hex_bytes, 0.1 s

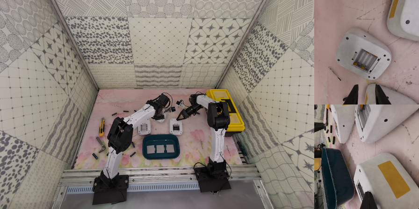R 178 837 499, -74 61 -29, 43 76 49, 0. L 33 790 513, 11 90 43, 20 40 -89, 25. Camera 902, 2 80 61, 100 -2 0

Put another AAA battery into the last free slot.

800800800800800800FFF76876384381F7BC645B81
